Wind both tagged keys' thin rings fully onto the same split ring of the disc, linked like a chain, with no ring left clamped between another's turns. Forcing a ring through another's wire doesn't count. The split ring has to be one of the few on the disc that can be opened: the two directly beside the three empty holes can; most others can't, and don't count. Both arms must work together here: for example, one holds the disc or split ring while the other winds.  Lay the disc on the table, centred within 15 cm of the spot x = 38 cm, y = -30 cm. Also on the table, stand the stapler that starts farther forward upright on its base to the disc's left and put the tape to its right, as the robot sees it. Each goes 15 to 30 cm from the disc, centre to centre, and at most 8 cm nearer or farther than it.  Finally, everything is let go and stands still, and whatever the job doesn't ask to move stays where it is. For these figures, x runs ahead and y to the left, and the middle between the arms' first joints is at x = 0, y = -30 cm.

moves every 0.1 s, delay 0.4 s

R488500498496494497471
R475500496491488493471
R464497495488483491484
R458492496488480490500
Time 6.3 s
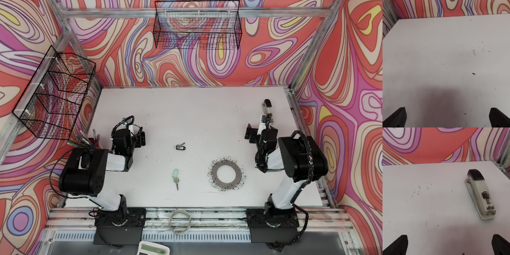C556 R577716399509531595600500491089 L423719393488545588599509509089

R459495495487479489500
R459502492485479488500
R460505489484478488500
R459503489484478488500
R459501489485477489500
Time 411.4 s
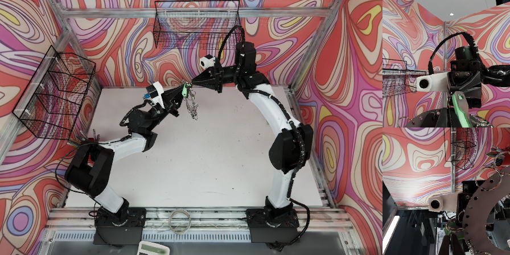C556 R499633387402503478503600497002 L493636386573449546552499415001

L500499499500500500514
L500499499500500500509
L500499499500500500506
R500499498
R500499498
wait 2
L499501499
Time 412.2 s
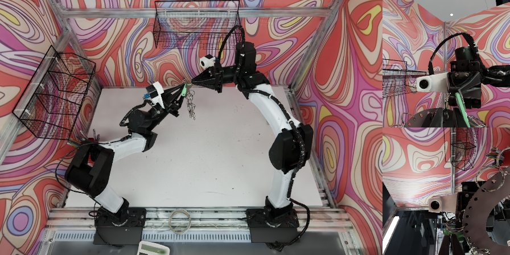C556 R499633387402503479503600497002 L493636386573449546552499415010

L497502498
L495503496
L493503495
R500502499 L493500494497500506500
R500504499 L494497493494501512500
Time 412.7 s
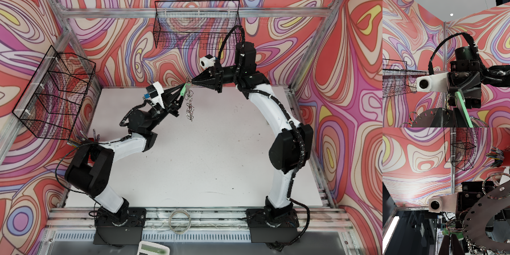C556 R499633387402503479503600497002 L493637386573449546552499415010

R500506498 L496495493490501518500
R500506498 L500501495487501522500
R500504498503499501499 L504509500484502525500
R501502497504499501499 L506514503482502527500
R501501497505499501499 L505518503481502528500
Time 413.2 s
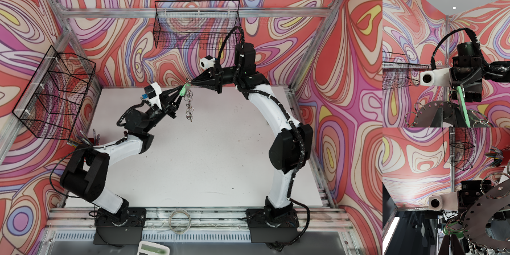C556 R499634388402503479504600495002 L490638385575456549554497416010

R501503497504499501499 L505519501481502528500
R501505497 L504520499482502527500
R501506497 L503520497482503527500
R501504496 L502520495482503527500
R501502496504499502499 L503522496481503527500
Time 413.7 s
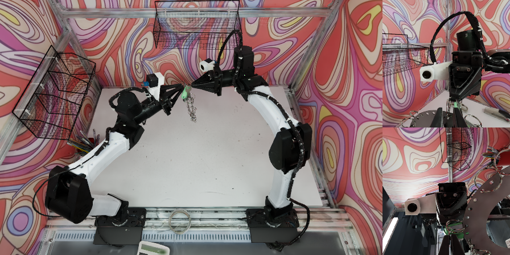C556 R498637388402503479504600496001 L490636386583485554555498416010

R501501496505499502499 L503527496480502527500
R501499495505499502499 L502530495480502527500
R502496495505499502499 L502529493480502527500
R502497495505499502499 L500526492481502527500
R502498494505499502499 L499524491481502527500
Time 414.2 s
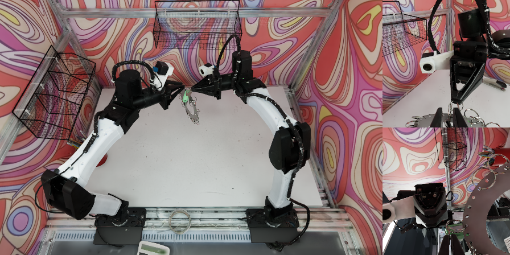C556 R498643388402504479505600493001 L490637387582519554555499417010

R502498494505499502499 L497523489481502527500
R502497494506499502499 L496523488481502527500
R502495494506499503499 L495524487480502527500
R502492494506499503499 L494522485484502521500
R502491494505499502499 L492522483487502515500
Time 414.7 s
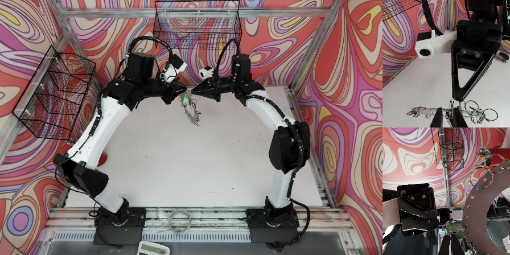C556 R498647388402504479506600492001 L492641388571552547556499417010

R502486494506499502499 L490520481490502510500
R502485494506499502499 L495510486494502505500
R502485494505499502499 L499504491497502503500
R502484494505499502499 L501502493498502502500
R502485494505499502499 L502500495
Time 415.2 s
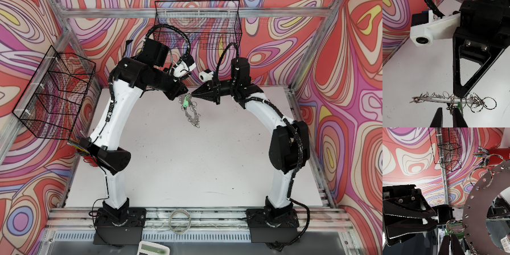C556 R498650388402504479506600492001 L491645388556574537556499417010

R502486495504499502499 L502502498
R502490496503500502499 L502504500
R500495498 L502503501
R500501501 L501501501
R499506502
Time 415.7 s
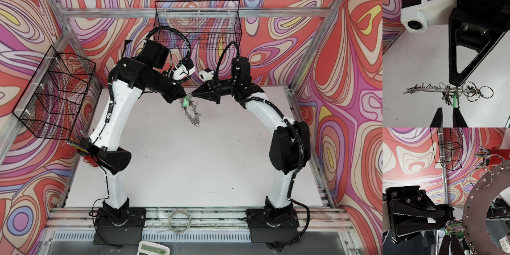C556 R498648387402504479505600495001 L490646385554577534555499417010

R499508502
R499507501 L501498500
R499505501 L501497500
R500504501 L501497501
R500502501 L501496501
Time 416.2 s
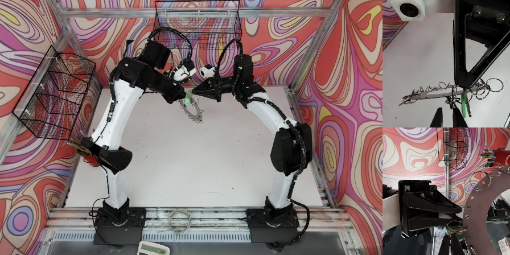C556 R499644386402502478503600499001 L490647385553578533555498416010

R500502501 L501497501
L501497501
L501497501
L501497501
L501497501
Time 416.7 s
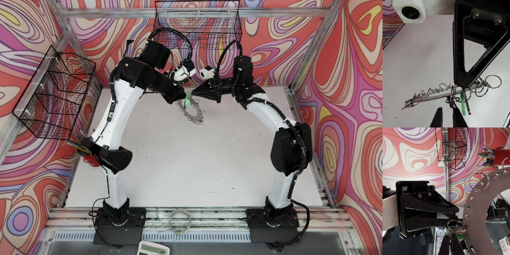C556 R499646386402502478503600498001 L490647385553578533555498416010

L501497501
L501498500
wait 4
L499502497
L499502497
L498502497
L499504496497505496500
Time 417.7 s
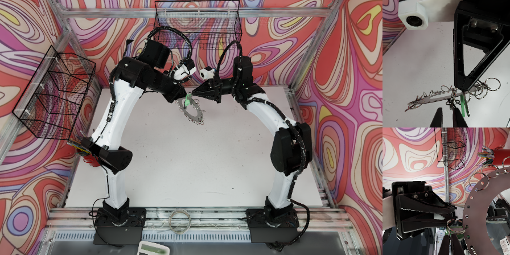C556 R499646387402503479503600497001 L491646386554577534555499416010

L499506495496510492500
L501504496497511492500
L501496500501508493500
L504492500503506494500
L503495500502504496500
L501496500502502498500
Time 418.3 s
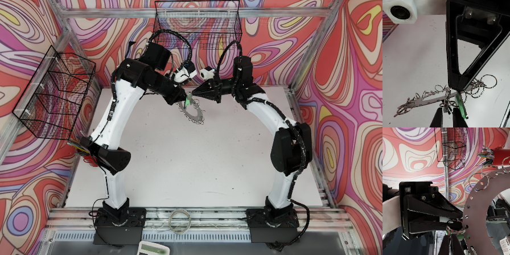C556 R499646387402503479503600497001 L491650385557577527550493414010

L499494500
L498495500
L498495499
L498495499
L497496499
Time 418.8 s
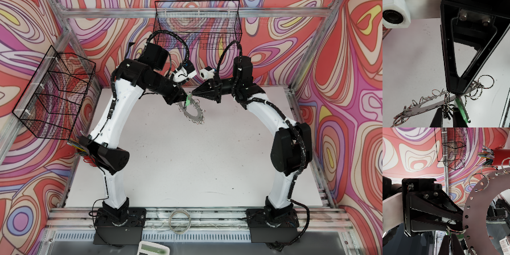C556 R499646387402503479503600497001 L493650385563574524545490411010

L497496499
L498497499
L499498500
hold
hold
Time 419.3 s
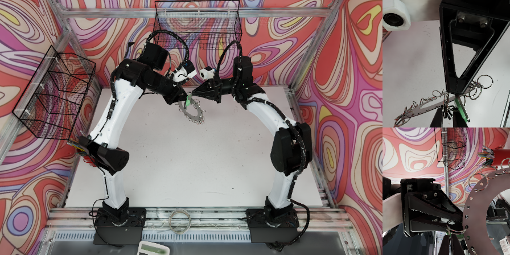C556 R499646387402503479503600497001 L493650385563574524545491411010

hold
L499500501
L499501502
L499501502500500500490
L500501501500500500490
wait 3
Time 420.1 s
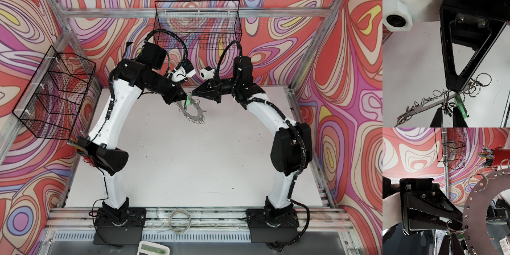C556 R499646387402503479503600497001 L492649385564573525545491411007

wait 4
R499499500 L500499501501499497498
R499498500 L500498501502499495498
R499496500 L500497501504499491498
R499495500 L499495501504499489498
R500494501 L499493501506499487498
R500492501 L500491502506498486498
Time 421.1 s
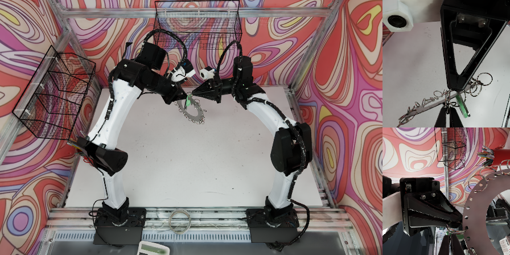C556 R499646387402503478503600497001 L492649385564572525544492411003

R500490501 L502490504508498484498
R501489502 L502488504509498483498
R501489502 L503488505510498482498
R501489502 L503488505510498482498
R501489502 L503488505509498481498
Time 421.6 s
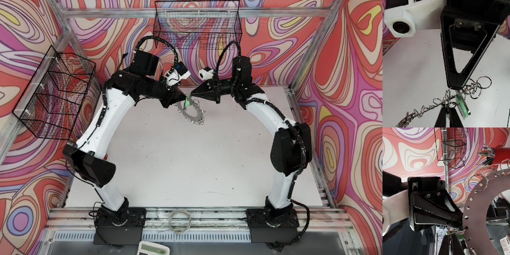C556 R498646386403503478503600497001 L491649384573562530544491411003

R501488503 L503487505509498480498
R501490503 L503488505507499485498
R501492503 L502490505504499491498
R501495503 L501493505502499495498
R501497503 L501495505502499497498
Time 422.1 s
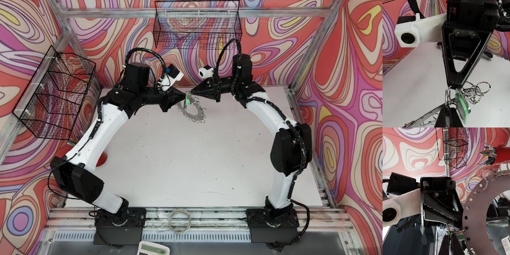C556 R498643386403503477504600496001 L492647384583541537544492411003

R500499502 L500496504
R500499502 L500497504
L499498503
L499499503
R499502501 L499500502
